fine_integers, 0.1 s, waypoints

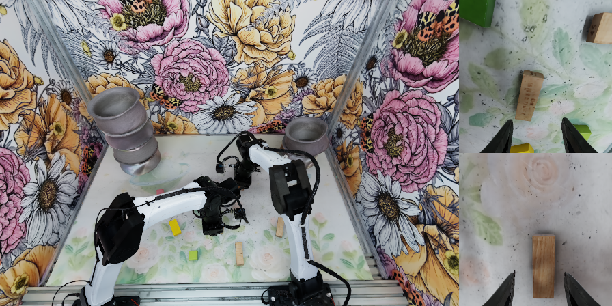R 426 -136 38, 2 29 -96, 99 -13 -1, 52. L 232 -31 57, 0 0 -100, -100 -9 0, 53. Camera -121 -67 862, 66 -4 -75, -6 -100 0
42573,-13630,3759,-21949,-19237,-3131,5250,23219,-3082,5674,-23222,21141,31,5260

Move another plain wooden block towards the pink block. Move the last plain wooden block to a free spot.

43110,-13375,2223,-21715,-19396,-3423,5140,24382,-3515,2368,-20490,23759,127,5142
